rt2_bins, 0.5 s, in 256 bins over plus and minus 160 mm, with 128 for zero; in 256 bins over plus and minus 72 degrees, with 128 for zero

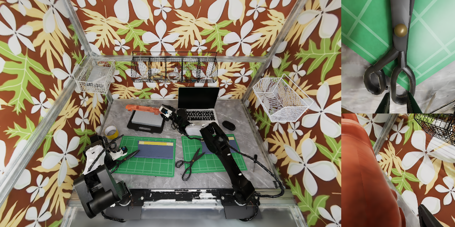R 535 128 129, 65 76 3, 63 -56 54, 49. L 165 407 49, 4 3 -100, -77 -63 -5, 24. Camera -115 68 878, 63 -1 -78, 0 -100 1

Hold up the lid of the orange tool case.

0 128 128 128 128 128 128 124 127 127 127 128 129 128 192
